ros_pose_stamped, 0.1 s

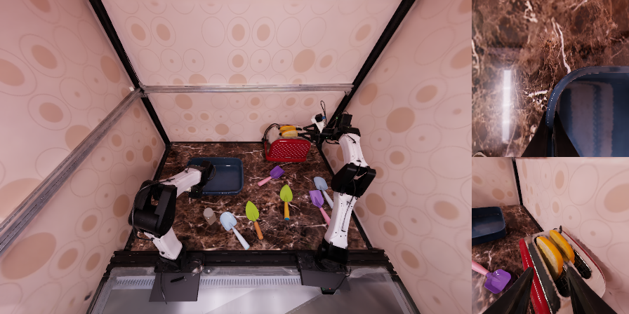R 594 -334 245, 54 77 -32, 83 -54 11, 48. L 308 297 56, 11 43 -90, 99 1 12, 4. Camera -54 64 798, 64 -1 -77, -1 -100 0
right_pose: {position: {x: 0.5942, y: -0.3335, z: 0.2452}, orientation: {x: -0.699, y: -0.416, z: -0.531, w: 0.238}}
right_gripper: {position: 0.0478}
left_pose: {position: {x: 0.3082, y: 0.2970, z: 0.0559}, orientation: {x: -0.677, y: -0.700, z: -0.197, w: 0.114}}
left_gripper: {position: 0.0038}

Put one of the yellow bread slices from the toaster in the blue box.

right_pose: {position: {x: 0.5955, y: -0.3404, z: 0.2395}, orientation: {x: -0.718, y: -0.400, z: -0.521, w: 0.230}}
right_gripper: {position: 0.0480}
left_pose: {position: {x: 0.3082, y: 0.2971, z: 0.0559}, orientation: {x: -0.677, y: -0.700, z: -0.197, w: 0.114}}
left_gripper: {position: 0.0000}
